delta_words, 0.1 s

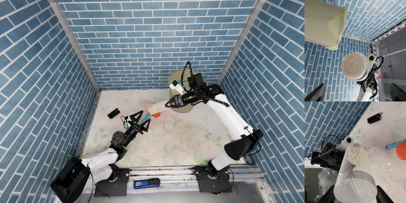R 87 556 425, -85 53 2, 44 68 59, 56. L -50 626 391, 64 -26 72, -41 -91 3, 91. Camera 903, -1 78 63, 100 1 0

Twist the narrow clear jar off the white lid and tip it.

R left 17 up 6 tipaway 1 ccw 3 tipleft 4 close 42 L left 3 up 11 near 3 tipaway 2 tipright 2 open 1
